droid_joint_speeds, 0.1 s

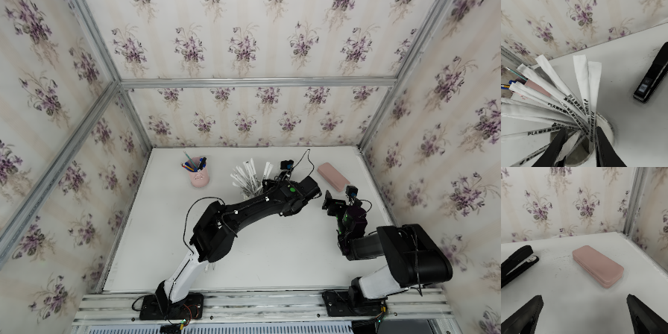R joints 3 89 12 66 11 4, 364 -314 118, 98 -13 -17, -14 -99 -4, 84. L joints -57 130 115 -57 -62 -40, 387 -27 174, 82 35 -45, 13 -89 -44, 27. Camera -126 51 877, 65 -1 -76, -2 -100 0

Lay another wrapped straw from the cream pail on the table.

[0.00, 0.00, 0.00, 0.00, 0.00, 0.00, 0.00, -0.02, 0.12, 0.05, 0.22, -0.12, 0.12, 0.68]
